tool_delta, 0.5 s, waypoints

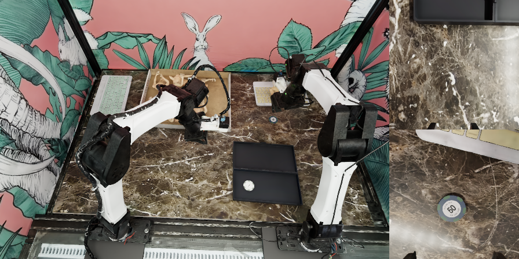R 337 736 566, -2 98 19, 98 -2 21, 58. L 29 712 416, 41 91 -5, -8 -2 -100, 27. Camera 831, -1 84 54, 100 1 0

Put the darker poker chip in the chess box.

R497499510503497499501 L500500500500500500501
